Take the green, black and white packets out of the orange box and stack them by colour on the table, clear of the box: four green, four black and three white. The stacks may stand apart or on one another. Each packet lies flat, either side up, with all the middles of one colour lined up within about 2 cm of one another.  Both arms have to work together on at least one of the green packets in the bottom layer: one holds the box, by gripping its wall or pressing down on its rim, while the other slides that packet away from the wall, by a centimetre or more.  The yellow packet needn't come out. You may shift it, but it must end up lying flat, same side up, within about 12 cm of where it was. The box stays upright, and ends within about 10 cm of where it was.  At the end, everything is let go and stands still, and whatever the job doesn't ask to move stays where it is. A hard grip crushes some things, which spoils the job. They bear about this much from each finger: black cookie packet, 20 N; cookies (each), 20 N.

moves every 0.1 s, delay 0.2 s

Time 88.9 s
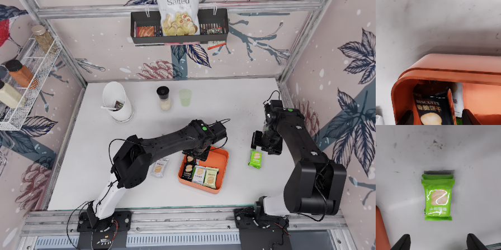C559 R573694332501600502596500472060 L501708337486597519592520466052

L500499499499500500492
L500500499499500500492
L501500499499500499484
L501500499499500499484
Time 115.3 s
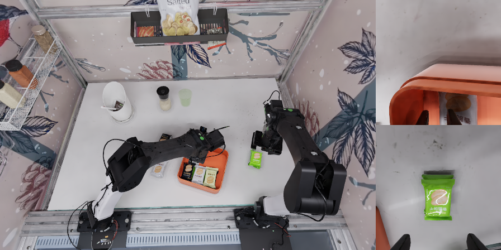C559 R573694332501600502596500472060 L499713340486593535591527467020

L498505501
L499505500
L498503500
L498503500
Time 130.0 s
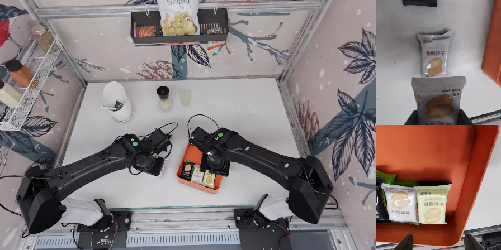C559 R522694312501600502598499480054 L462695316504599514595501467039

hold
hold
hold
hold
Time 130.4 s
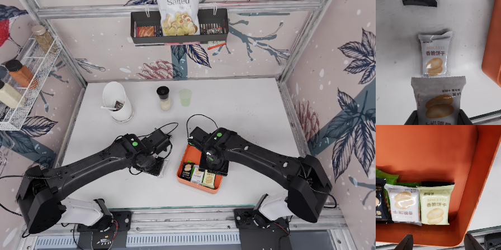C559 R521694312501600502598500479054 L462695316504599514595501467039

R498506497500501500500
R495512494500503500500
R495515495
R498518496500503500500
R501520498
R501522499
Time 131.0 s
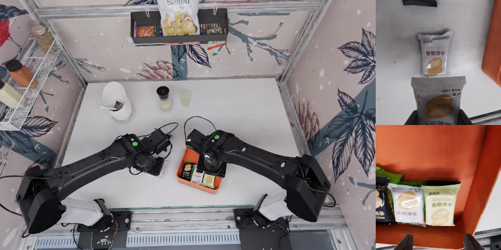C559 R519697311500600503598501478054 L462695316504599514595501467039

R501522499
R500522500
R501520499
R502519498
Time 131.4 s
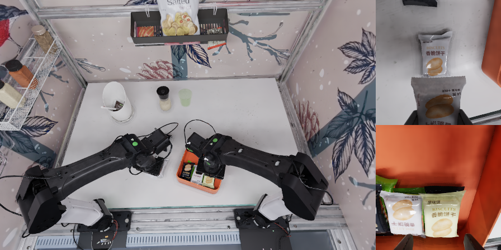C559 R519702311500600503597501477054 L462695316504599514595501467039

R504517497 L502509508
R504515497 L504519516
R504513497 L508528525501500499500
R504512497 L513532530503501497500
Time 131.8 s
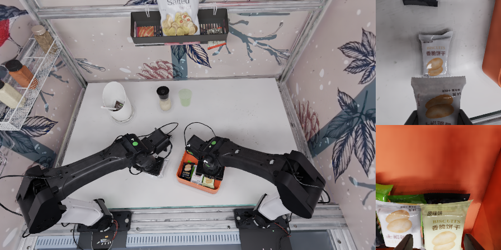C559 R519707312499600504597502476054 L461697317503599513595502468039

R505511497 L515523526504501495500
R506509496498500498500 L513521521504502495500
R507507494498500497500 L511521515503502496500
R507506495498500497500 L506522507
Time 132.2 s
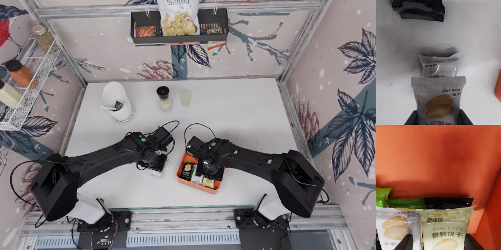C559 R518708312499600504597502476054 L463707325503599514595502469039

R507506495498500497500 L502520502499501499500
R507506495498500498500 L501511500
R507505495498500498500 L501505500499501499500
R507505495498500498495 L501503500499501499522
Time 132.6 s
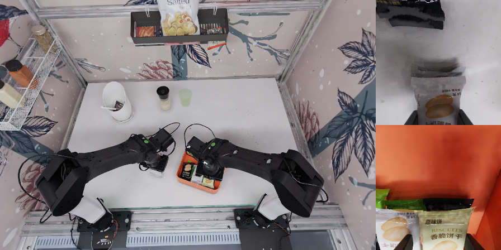C559 R518709312499600504597502476054 L463712325503599514595502468039

R507504495498500498495 L501503499499501499522
R506504495498500498495 L501503499499500500512
R506503496498499498495 L501503499
R505502496498499498495 L501503499
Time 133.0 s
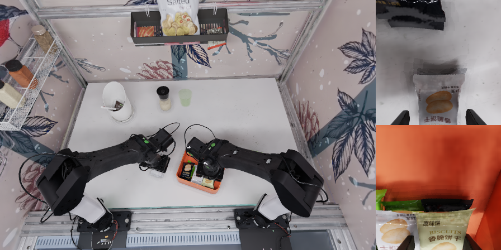C559 R519709311499600504597502476049 L463712325503599514595502468060

R505502496498500498495 L501502499
R504501496499499498495 L501502499
R504501497499500498495 L501501500
R504501497499500498495 L502501500
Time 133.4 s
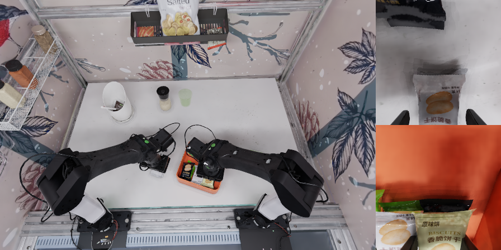C559 R519710311500600503597501476042 L463713325502599513595502468060

R502500498499500499495
R499499501500500500495
R498499502
R497499502
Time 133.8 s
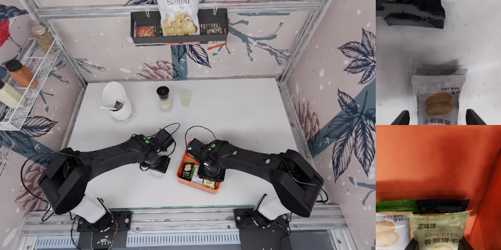C559 R521710310502600501597498476036 L463713325502599513595502468060

R497499503
R497499503
R497499503
R497498502
R497486502 L500489500
R497474502 L500479500
R497470511501501501500 L498465498499500500500
R497471520500502501500 L495453495498500501500
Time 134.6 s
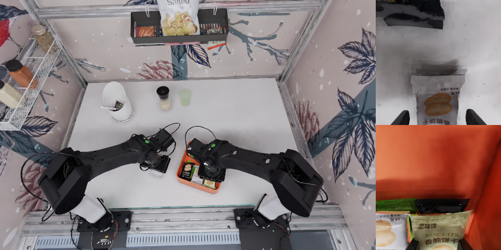C559 R521708310503600500597497477036 L463712325502599512595502468060

R499479517 L493459494
R498489524500502500500 L493465493
R495497529500502501500 L493472493
R491499532 L495475496
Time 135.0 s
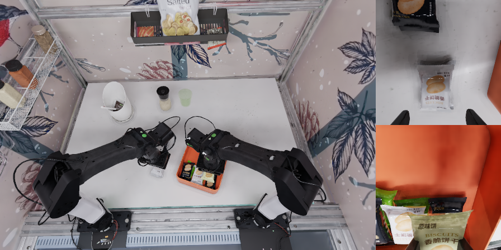C559 R520702316503600501596498473036 L464701325503599512595501468060

R489498539503502503500 L499480500501500499495
R488497542503502503500 L501486502503500498495
R489496535503502503500 L501491501503500498495
R493505527502501502500 L501491501503500498495
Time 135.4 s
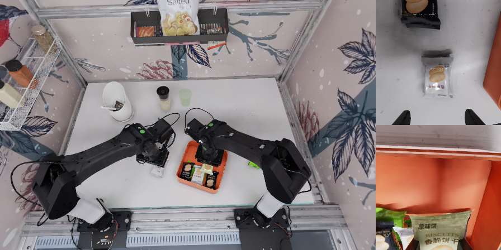C559 R518703326503600500595497470036 L464697325502599511595502468055

R495514517 L500491502502500498495
R493523515503499503500 L500491502502500498495
R489527516506499505500 L500491502502500498500
R491524511505500505500 L501492501
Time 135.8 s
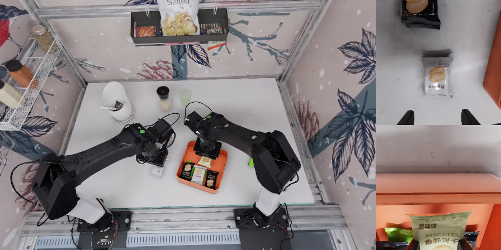C559 R517706332504600499595496468036 L464697325502599511595502468049

R494519508504500504500 L500494501
R495510506503500503500 L500496501
R498505504502500502500
R498502504
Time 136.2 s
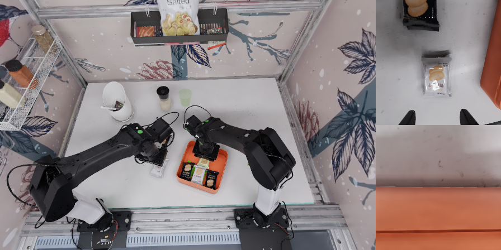C559 R517713333503600501595498469036 L464695325504599513595501468047

R498502503
R498502503501500501525
R498502503501500501525
R498501503501500501514
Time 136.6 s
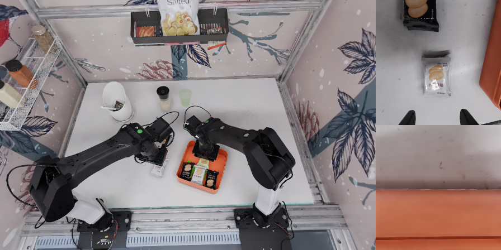C559 R516713333502600501595498469046 L464695325504599513595501468047

R498501503
R498500503
R498500503
R499488502
